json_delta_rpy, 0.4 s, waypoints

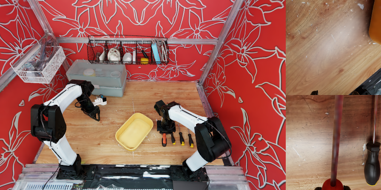R 212 -187 68, -5 -1 -100, -7 -100 1, 22. L 272 234 135, -21 -27 -94, -55 -76 34, 35. Camera -158 -47 850, 66 0 -75, 1 -100 1

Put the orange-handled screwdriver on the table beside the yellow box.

{"right": {"position": {"x": 9.5, "y": -7.0, "z": -27.2}, "rotation": {"roll": 0.0, "pitch": -1.8, "yaw": 4.3}, "grip": 0.00}, "left": {"position": {"x": -0.3, "y": 0.0, "z": -0.1}, "rotation": {"roll": 0.1, "pitch": 0.1, "yaw": 0.0}, "grip": 0.37}}
